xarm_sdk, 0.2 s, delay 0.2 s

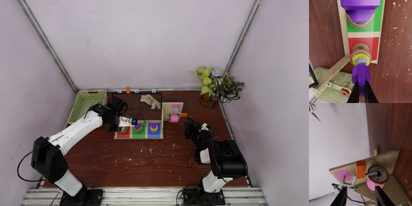R 374 -261 126, 95 27 -16, -21 17 -96, 42. L 334 142 163, 34 -1 -94, -94 2 -34, 8. Camera -112 -68 900, 63 0 -77, -1 -100 -1
right.set_servo_cartesian([374.3, -260.8, 125.6, -99.2, 12.3, -76.4])
right.set_gripper_position(384)
left.set_servo_cartesian([333.8, 141.6, 162.6, -160.1, 0.0, -91.0])
left.set_gripper_position(75)

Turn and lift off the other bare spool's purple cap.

right.set_servo_cartesian([374.5, -260.8, 125.5, -99.2, 12.2, -76.4])
right.set_gripper_position(389)
left.set_servo_cartesian([332.2, 141.0, 164.5, -160.1, -0.2, -90.9])
left.set_gripper_position(0)
